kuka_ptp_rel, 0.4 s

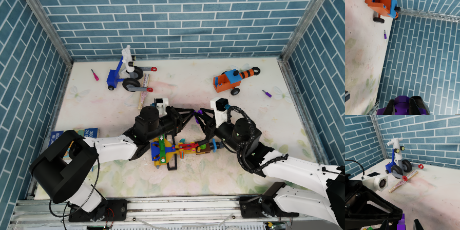R joints 38 69 21 41 -3 10, 287 -65 195, 74 66 -12, 64 -75 -17, 27. L joints -42 92 37 47 18 -95, 300 -35 174, 50 -85 -16, 20 -6 98, 17. Camera -100 31 833, 51 0 -86, -2 -100 -1

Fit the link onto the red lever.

R: PTP_REL {A1 0.60, A2 0.09, A3 0.01, A4 0.19, A5 0.56, A6 -0.01}
R: GRIP(22.8)
L: GRIP(2.2)
